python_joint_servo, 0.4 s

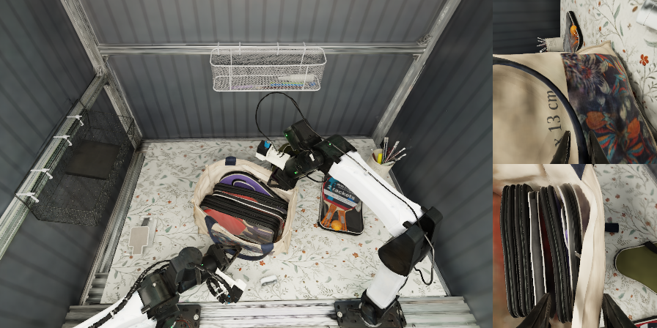R joints 34 102 107 -64 -14 -23, 338 -29 258, 26 48 -84, 87 -49 0, 50. L joints -54 26 12 -7 1 96, 151 92 151, 53 -77 -35, -13 34 -93, 15. Camera -118 63 893, 63 -1 -78, -2 -100 -1
right.servo_j([0.598, 1.785, 1.866, -1.119, -0.245, -0.407])
right.gripper.move(0.050)
left.servo_j([-0.946, 0.454, 0.212, -0.121, 0.012, 1.669])
left.gripper.move(0.015)

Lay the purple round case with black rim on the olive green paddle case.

right.servo_j([0.680, 1.937, 2.120, -1.147, -0.216, -0.505])
left.servo_j([-0.944, 0.454, 0.212, -0.125, 0.009, 1.671])
left.gripper.move(0.000)
